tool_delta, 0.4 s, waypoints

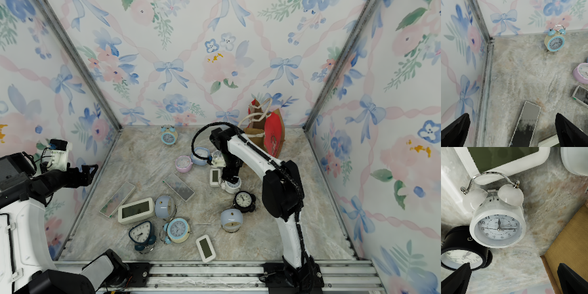R 71 688 409, 22 97 5, 29 -11 95, 92. L -484 530 337, -1 59 81, 100 7 -4, 91. Camera 796, 0 78 63, 100 0 0

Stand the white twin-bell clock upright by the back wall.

R501485518510490492500 L476524475492499496501
